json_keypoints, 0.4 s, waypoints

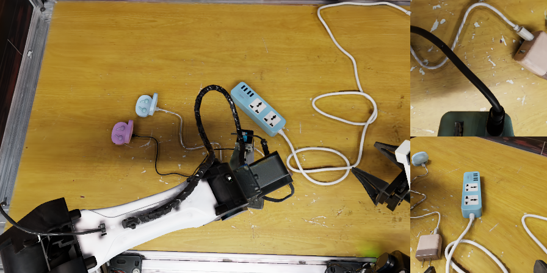R 228 -257 159, 67 66 -34, 70 -71 -1, 73. L 183 -14 81, 25 -21 -95, -15 -97 17, 41. Camera 49 59 793, 33 2 -95, 3 -100 -1
{"right": {"points": [147.8, -336.3, 199.4, 195.6, -223.8, 159.0, 260.8, -290.4, 158.2]}, "left": {"points": [153.1, 11.0, 194.7, 178.8, -43.3, 86.5, 188.1, 15.6, 76.0]}}

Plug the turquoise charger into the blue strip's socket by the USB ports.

{"right": {"points": [147.8, -336.4, 199.4, 195.8, -224.1, 159.0, 260.6, -290.2, 158.2]}, "left": {"points": [177.3, 31.3, 184.8, 229.6, -38.9, 99.1, 250.1, 5.4, 89.8]}}
